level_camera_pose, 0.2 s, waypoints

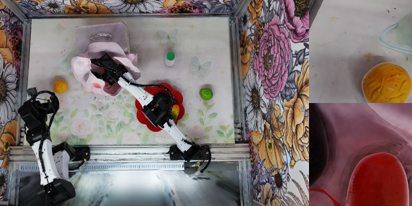R -232 1351 369, -33 92 23, 58 1 82, 55. L -521 1245 229, -16 59 79, 98 0 19, 94. Camera 1410, 0 99 16, 100 0 0
R442838342467592523558501582055 L370811307484559579598500519094

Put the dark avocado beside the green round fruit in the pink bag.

R446818339463589527559500580056
